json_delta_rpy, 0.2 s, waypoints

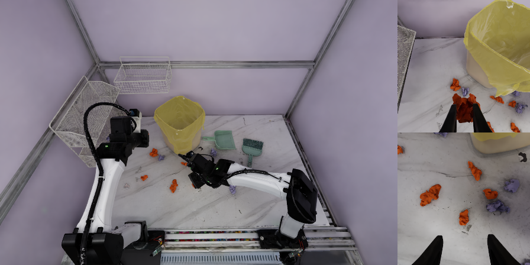R 240 64 126, 39 32 -86, 60 -80 -2, 53. L 354 294 295, 76 -9 -64, -8 -100 5, 15. Camera -127 61 904, 63 -1 -78, -1 -100 0

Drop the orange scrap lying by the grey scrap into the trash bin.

{"right": {"position": {"x": -14.1, "y": -6.3, "z": -29.2}, "rotation": {"roll": -4.9, "pitch": 3.0, "yaw": -0.1}, "grip": 0.58}, "left": {"position": {"x": 24.0, "y": -13.0, "z": 32.6}, "rotation": {"roll": 1.4, "pitch": -1.5, "yaw": 3.0}, "grip": 0.00}}
